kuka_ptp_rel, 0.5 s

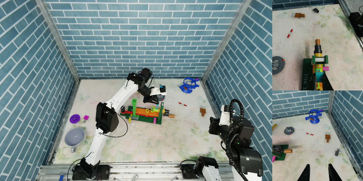R joints -10 28 54 -57 1 1, 187 -342 292, 84 -16 -52, -19 -98 0, 32. L joints -35 133 136 -74 42 58, 350 -79 211, -18 -69 -70, -98 20 6, 12. Camera -126 62 903, 64 -1 -77, -1 -100 1

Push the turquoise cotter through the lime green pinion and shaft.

R: GRIP(31.7)
L: PTP_REL {A1 0.44, A2 -2.80, A3 -9.37, A4 7.89, A5 1.58, A6 -0.29}
L: GRIP(0.0)
